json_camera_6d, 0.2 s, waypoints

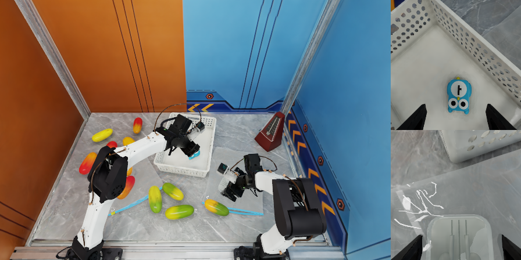R 146 250 937, -49 32 81, 50 -66 56, 92. L -16 67 983, 40 18 90, 62 67 -41, 76. Camera 890, 1 -65 -76
{"right": {"position": [0.146, 0.250, 0.937], "rotation": [-0.714, -0.682, -0.156, 0.504, -0.657, 0.561], "gripper": 0.092}, "left": {"position": [-0.016, 0.067, 0.983], "rotation": [0.675, -0.721, -0.154, 0.622, 0.669, -0.408], "gripper": 0.076}}

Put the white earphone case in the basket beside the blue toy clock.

{"right": {"position": [0.146, 0.250, 0.936], "rotation": [-0.715, -0.682, -0.155, 0.500, -0.653, 0.569], "gripper": 0.058}, "left": {"position": [-0.016, 0.067, 0.982], "rotation": [0.681, -0.716, -0.155, 0.615, 0.673, -0.410], "gripper": 0.076}}
